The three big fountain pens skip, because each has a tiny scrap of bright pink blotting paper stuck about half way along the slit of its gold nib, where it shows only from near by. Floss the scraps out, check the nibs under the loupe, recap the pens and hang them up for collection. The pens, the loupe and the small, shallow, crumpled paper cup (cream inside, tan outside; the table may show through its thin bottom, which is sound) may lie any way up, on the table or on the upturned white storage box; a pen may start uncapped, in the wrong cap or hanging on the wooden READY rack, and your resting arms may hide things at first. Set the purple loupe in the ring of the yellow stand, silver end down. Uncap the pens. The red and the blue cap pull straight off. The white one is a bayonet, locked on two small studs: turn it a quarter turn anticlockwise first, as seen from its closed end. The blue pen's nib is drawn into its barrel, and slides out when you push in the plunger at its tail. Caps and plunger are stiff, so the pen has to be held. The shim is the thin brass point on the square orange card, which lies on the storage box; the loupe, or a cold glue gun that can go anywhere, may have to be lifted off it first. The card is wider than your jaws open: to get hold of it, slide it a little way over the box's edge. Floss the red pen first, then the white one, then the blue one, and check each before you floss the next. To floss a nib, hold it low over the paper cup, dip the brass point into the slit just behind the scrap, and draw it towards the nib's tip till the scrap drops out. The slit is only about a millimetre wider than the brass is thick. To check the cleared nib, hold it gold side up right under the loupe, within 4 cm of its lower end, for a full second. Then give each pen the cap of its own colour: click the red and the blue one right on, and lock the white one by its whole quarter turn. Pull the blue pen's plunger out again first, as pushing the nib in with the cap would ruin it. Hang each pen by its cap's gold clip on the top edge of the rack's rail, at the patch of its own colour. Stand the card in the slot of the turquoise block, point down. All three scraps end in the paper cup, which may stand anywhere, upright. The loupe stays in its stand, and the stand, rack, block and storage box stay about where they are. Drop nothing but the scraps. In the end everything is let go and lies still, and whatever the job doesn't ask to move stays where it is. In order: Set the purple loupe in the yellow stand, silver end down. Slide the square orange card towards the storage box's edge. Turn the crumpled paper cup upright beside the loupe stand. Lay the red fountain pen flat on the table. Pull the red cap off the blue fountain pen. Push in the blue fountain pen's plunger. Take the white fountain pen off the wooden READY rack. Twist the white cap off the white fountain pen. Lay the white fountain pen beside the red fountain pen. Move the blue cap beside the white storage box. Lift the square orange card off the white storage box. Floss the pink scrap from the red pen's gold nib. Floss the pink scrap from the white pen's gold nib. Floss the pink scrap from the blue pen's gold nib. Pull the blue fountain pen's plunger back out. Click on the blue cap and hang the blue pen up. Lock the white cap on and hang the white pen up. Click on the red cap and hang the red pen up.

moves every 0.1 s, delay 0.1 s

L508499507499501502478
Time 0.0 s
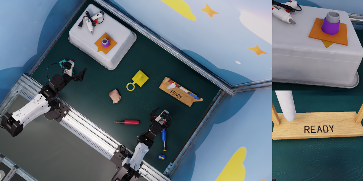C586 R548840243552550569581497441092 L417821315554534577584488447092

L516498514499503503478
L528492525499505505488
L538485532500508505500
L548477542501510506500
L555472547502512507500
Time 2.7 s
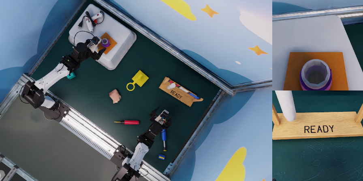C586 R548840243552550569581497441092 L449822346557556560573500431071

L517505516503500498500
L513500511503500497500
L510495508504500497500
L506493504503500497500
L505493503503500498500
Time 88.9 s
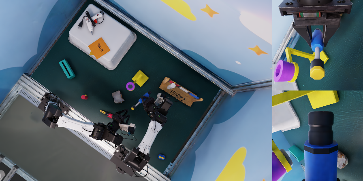C586 R510833264446564555518572434026 L491820243563540566520574436049

L501502500
L500503501
L499502501
hold
hold
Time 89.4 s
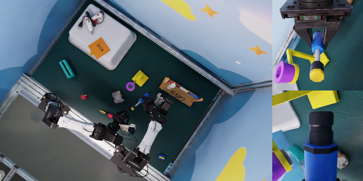C586 R510833264446564555518572434026 L491820242563539567520575437049

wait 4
L501502503
L503503505499500501500
L508506511498501500500
L514509515497502500500
L517512518
L519512516
L516511508
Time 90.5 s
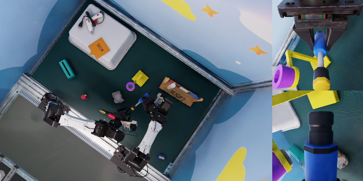C586 R510833264446564555518572434026 L494822248563540567520574436049

L512510503
L508506500
L506503500
L505503500
L504503501
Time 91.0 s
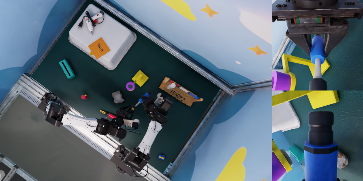C586 R510833264446564555518572434026 L497824249564540565519574436049

L504503501
L503503501
L503503501499500500460
L502502500499500500460
L502500499500500500469
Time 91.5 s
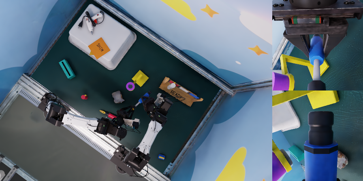C586 R510834264446564555519572434026 L497824249564541565519574435026

L501500499499500500483
L501500499500500500483
L501500499500500500483
hold
hold
R499498501
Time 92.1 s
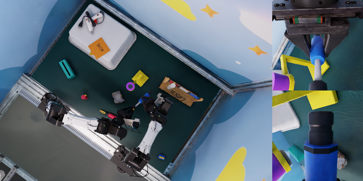C586 R510834264446564555519572434026 L497824249564541565519574435019

R499498501
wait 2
R499498500 L501501501
R499498500 L502502502
R498498499500500501490 L504504505
R497497499 L506505507
R496497499 L509508511
R496497499 L511510513
R496497498 L513511515
R495497498500500502490 L513512516
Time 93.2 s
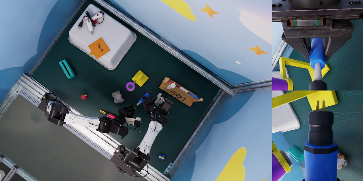C586 R511834264447564555519572434026 L500826252564540565519574435019

R494496498 L513512516500500501490
R494496498 L512512516
R494496497 L510511514
R494496498 L507510511
R494496498 L504508508
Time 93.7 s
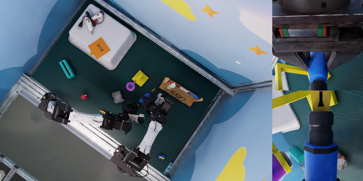C586 R511834265447564555518572433026 L504828256564540565520574435019

R494497498 L501506505
R496497498 L500505503
R497498499 L499504501
R497498499 L499504501
R497498499 L499504502
R497498499 L499504502
R497498499 L499504502
R497498499 L499504502
R497498499 L499504502
R497498499 L499504501
R498498499 L499504502
R498498499 L500504501
R498499499 L499504502
R498499499 L500504501
R498499499 L499504501
R498499499 L499504501
R498499499 L499504501500500501522
R498499499 L499503501500500501522
R498499499 L499503501500500501519
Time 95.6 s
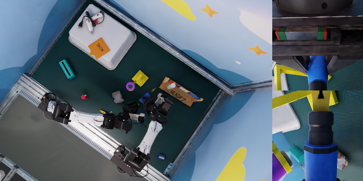C586 R510833264445563555517573434026 L505830257564541565519574435029

R506504501500501495490 L499497500
R508505502500501494490 L499496497
R508505502500502494490 L499496497
R508505502500501494490 L499496497
R508505502500501494490 L499496498
R507504502500501495490 L499496499
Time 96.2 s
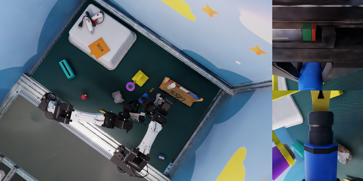C586 R509832264443561555515574434026 L505831258563542565518574435039

R506504502500501496490 L495493496
R504503501 L492490493
R502503500 L482483487499499498500
R501502499500500499490 L474475482498499497500
R506508496500495490490 L458470490492499497500
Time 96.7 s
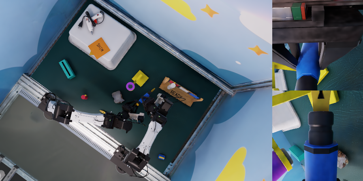C586 R510833264446564555518573434026 L502833256562544565517574435039

R511514491501490482490 L447466502487497495500
R519524484500482469490 L437465521482495494500
R525531479499476460490 L433468532478493493500
R530536475496469454490 L431474536475493494500
R532539472494465452490 L432479534474494495500
